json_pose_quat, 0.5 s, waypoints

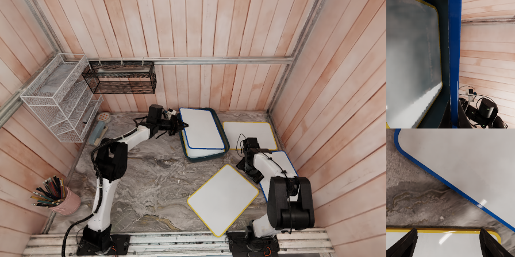R 281 -342 44, 16 -18 -97, -75 -66 0, 79. L 526 -30 130, 21 -92 -33, 8 -32 94, 6. Camera -114 -60 881, 64 -1 -77, -2 -100 0
{"right": {"position": [0.281, -0.342, 0.044], "rotation": [0.050, 0.903, -0.412, 0.111], "gripper": 0.079}, "left": {"position": [0.526, -0.030, 0.130], "rotation": [0.574, 0.811, 0.094, 0.064], "gripper": 0.006}}

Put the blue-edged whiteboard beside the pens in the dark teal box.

{"right": {"gripper": 0.080}, "left": {"position": [0.525, -0.031, 0.086], "rotation": [0.501, 0.854, 0.116, 0.072], "gripper": 0.036}}
